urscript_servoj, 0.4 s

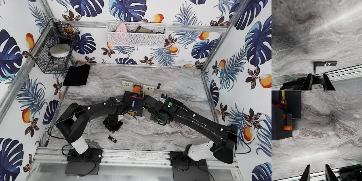R joints 58 80 76 -78 20 67, 187 -120 199, 36 -6 -93, -20 -98 -1, 25. L joints -42 96 57 -68 5 -14, 143 156 53, -28 13 -95, -46 -89 2, 18. Camera -144 17 936, 56 0 -83, 3 -100 2
servoj([1.0084, 1.3915, 1.3217, -1.3546, 0.3545, 1.1725]) # right
rq_move(186) # right
servoj([-0.7345, 1.6732, 0.9960, -1.1886, 0.0935, -0.2382]) # left
rq_move(207) # left

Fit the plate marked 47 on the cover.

rq_move(185) # right
servoj([-0.7410, 1.6714, 0.9949, -1.2703, 0.0771, -0.2214]) # left
rq_move(206) # left
